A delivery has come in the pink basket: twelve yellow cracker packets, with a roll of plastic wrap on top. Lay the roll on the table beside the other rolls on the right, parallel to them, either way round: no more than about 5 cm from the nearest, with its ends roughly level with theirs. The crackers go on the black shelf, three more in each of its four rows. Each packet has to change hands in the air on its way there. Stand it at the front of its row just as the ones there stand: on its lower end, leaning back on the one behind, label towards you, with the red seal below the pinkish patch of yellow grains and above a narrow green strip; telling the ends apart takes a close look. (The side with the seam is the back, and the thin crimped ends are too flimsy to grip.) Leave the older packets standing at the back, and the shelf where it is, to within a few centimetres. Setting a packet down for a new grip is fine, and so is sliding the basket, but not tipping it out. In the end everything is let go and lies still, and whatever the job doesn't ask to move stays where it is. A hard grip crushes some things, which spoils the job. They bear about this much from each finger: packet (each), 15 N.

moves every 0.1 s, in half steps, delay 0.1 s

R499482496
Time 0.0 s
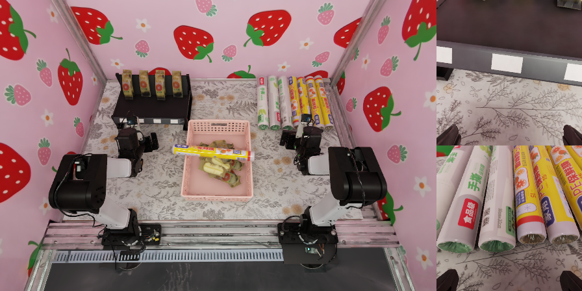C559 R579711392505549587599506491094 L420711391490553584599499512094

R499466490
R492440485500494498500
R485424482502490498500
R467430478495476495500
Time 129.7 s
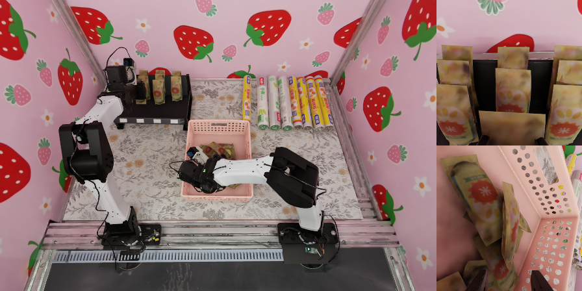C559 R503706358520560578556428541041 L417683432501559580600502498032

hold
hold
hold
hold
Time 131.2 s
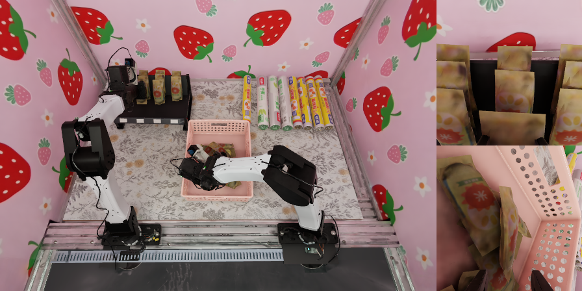C559 R504708361522559578556427540041 L417686434500560580600502498032

R512522517 L504502512500500498500
R512526517 L504500514
R510522511 L505498509
R510524511 L505504507
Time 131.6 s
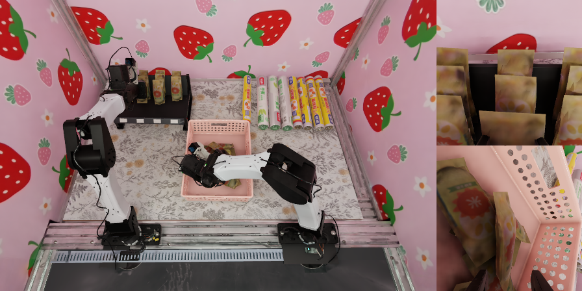C559 R504709364522559578556427539041 L417686436500560580600502498032

R511526511 L505510505
R514528512 L505512509
R514530514 L507512509
R512528513 L508506511
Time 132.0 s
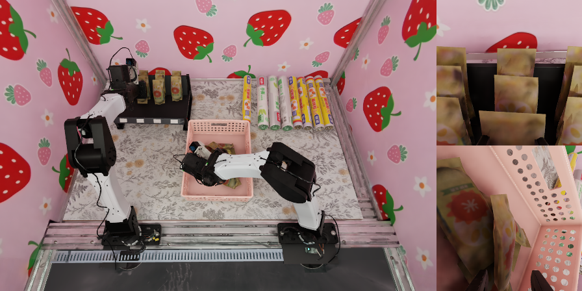C559 R505710365523559578556427539041 L417688437500561579600502498032

R510528513 L507504509
R508528513 L507504507
R508530513494498499500 L507506505
R510530511494498499500 L507508505
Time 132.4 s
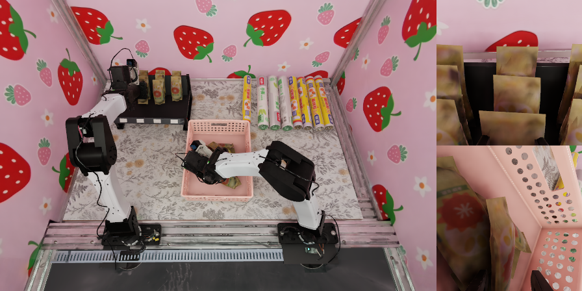C559 R505712368523558578556427539041 L417689438500561579600502498032

R509526507494498499495 L506510503
R508520503494498501495 L508512501
R506518499494498501495 L508510499
R506518499494498501495 L508510499
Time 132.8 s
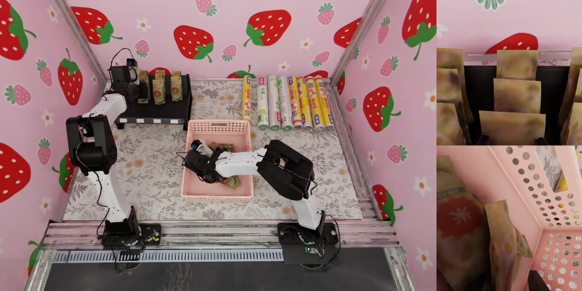C559 R506713369523558578556427538036 L417689438500560580600502498032

R508518499494498499495 L508510499
R508518499494498499495 L508510497
R508514499494498499495 L508510497
R504508499496498501495 L506510497
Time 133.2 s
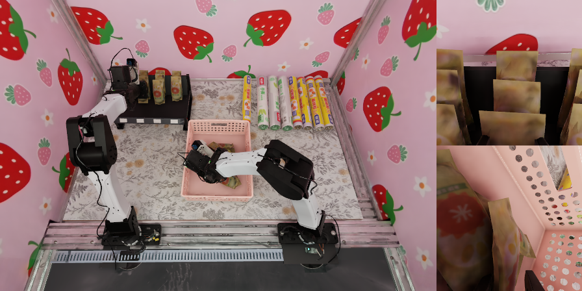C559 R506714369523559577556427540029 L417689439500560580600502498032

R500504498498500500495 L504510497
R498500498500500502495 L501510496
R498498500500500502495 L501508496
R498498500500500502495 L500504498
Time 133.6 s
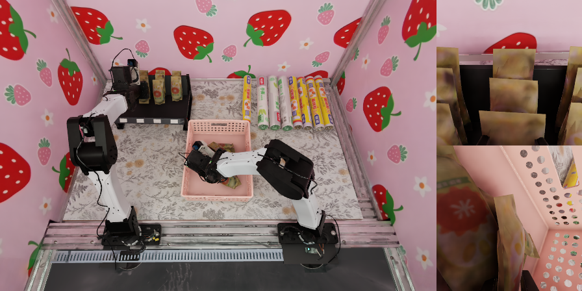C559 R507715369523561576555428541022 L418690438501560580600501498032

R500498500500500500495
R500498500500500500495
R500498500500500500495
hold
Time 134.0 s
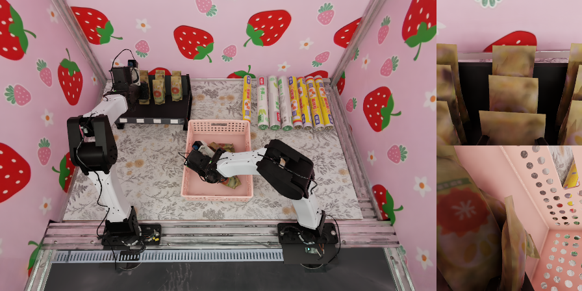C559 R507715369522561576556428541016 L418690438501560580600501498032

hold
hold
hold
L500500500500500500521
L500500500500500500521
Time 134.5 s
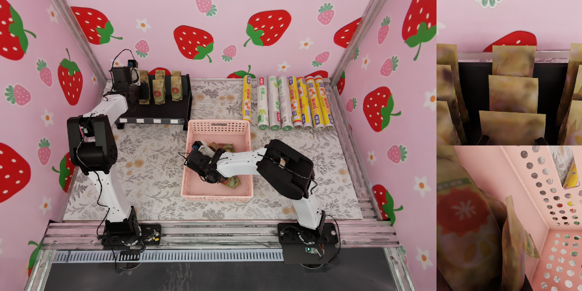C559 R507715369522561576556428541015 L418690438501560580600501498040

L500500500500500500512
hold
hold
hold
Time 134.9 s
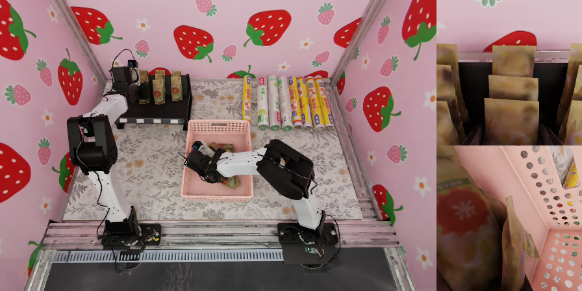C559 R507715369522561576555428541015 L418690438501560580600501498052

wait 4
R500486498 L500486488
R500476498 L501474474
R497462496 L500458456498500500512
R496448497 L500438439500498500512
R490430499506498503500 L510416426497492494506
R486418504508498503500 L517408417494486489500
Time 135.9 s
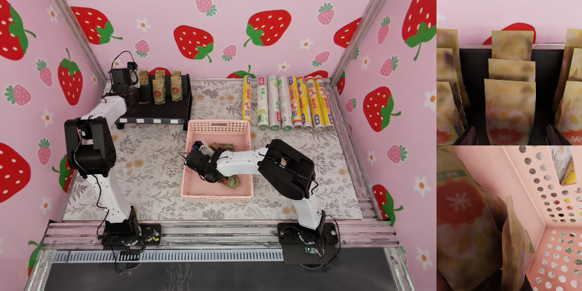C559 R508713368524561575553427542015 L418689433501563578600501499063

R480418513514492498500 L532434419483476482500
R477422521519488491500 L538466422474470475500
R474432530524484485500 L541488426468466472500
R469434536528482482500 L535488431466462470500
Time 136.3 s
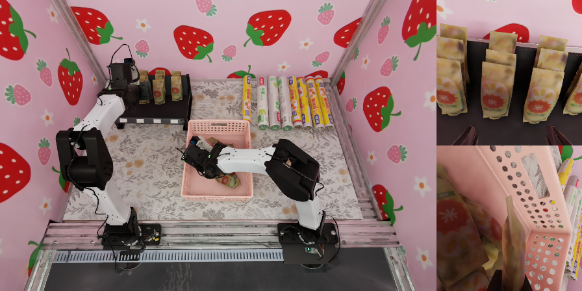C559 R505705370523558578548424543015 L425680422499569572599491510063

R461434542532482484500 L531476431468458470500
R457434542534482485500 L531470431470458472500
R457438538534482485500 L531476427468458472500
R456442534534480483500 L532486423466458470500
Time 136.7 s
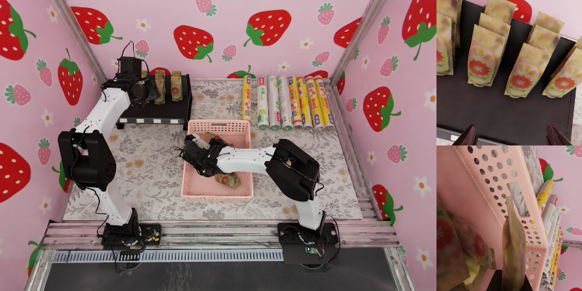C559 R502699375520549585538416539015 L431678416498578563595481526063

R459448526534480481500 L532490423464458471500
R462454517534482479500 L532496423462458471500
R461452511532482482500 L534502425460458471500
R461448507532484484500 L534506423460458471500
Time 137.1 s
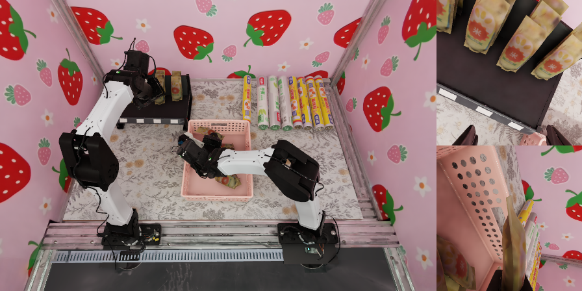C559 R497694378514536592525409532015 L438674408500585552585473546063

R462450501532484484500 L538506420460458471500
R463450495532484484500 L540504420460460469500
R464452487532484486500 L542500422460460469500
R463450483532484486500 L542498422458460469500
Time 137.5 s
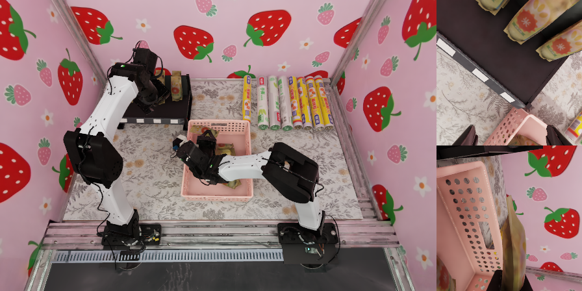C559 R492690378507524597512403523015 L444674401504592539570470565063

R465452480531484488500 L542498420458462469500
R467454478529486488500 L543498418458462469500
R471460478527488490500 L543498416458462469500
R475466477523488491500 L545494417458462469500
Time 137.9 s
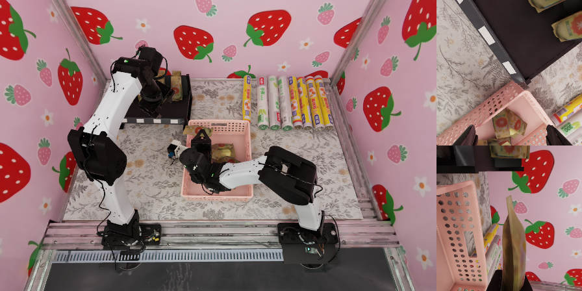C559 R486684375497510599500401510015 L452673392514596524550472582063

R479472479521490493500 L546492419458462469500
R483474482518492496500 L546492421460462469500
R488482487514494498500 L532494435467472478500
R490488489510496501500 L528492440469474480500
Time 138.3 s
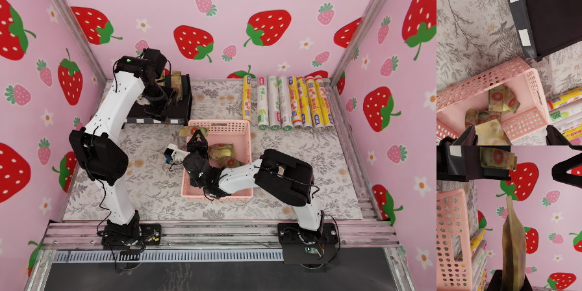C559 R484680373494503600494400503015 L459672386523596515534478591063

R490492489508496501500 L524492440469476482500
R490496489506496501500 L524492440471478482500
R493500491504496503500 L517492445476484487500
R495502493504496503500 L515490446478486489500
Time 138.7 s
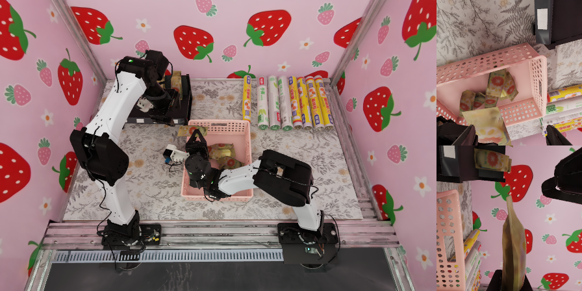C559 R483679372493501600492400500015 L463672382530595509522484596063

R495504495503496504500 L511486448480488489500
R495504495503496504500 L511484448480488489500
R495504495503498506500 L509480448482488488500
R495504495 L506478451485492492500
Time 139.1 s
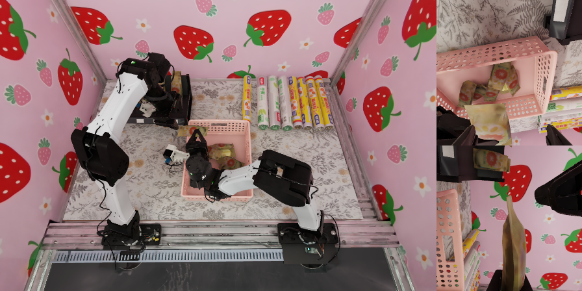C559 R483678372493500600492400499015 L465673380534594505515489598063

R495504495 L508478451485492492500
L507480449485492492500
L506480451487492494500
L500482456489496495500
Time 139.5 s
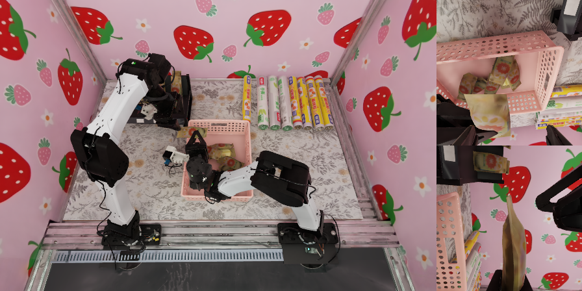C559 R483679371492499600494400498015 L467673378537593503511492599063

L499480462492498497500
L497482464492498497500
L495482464492498497500
L495482464492500497500
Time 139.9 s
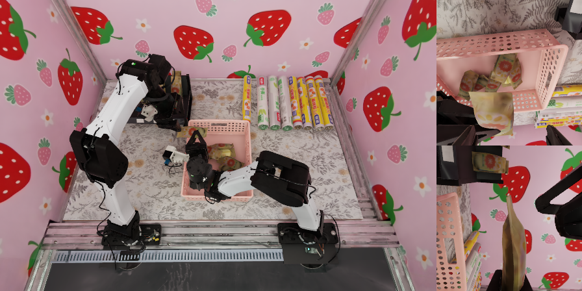C559 R483679371492499600495400498015 L468672377538592503509493599063

L496484468494500499500
L497492476
L498500486
L499504494
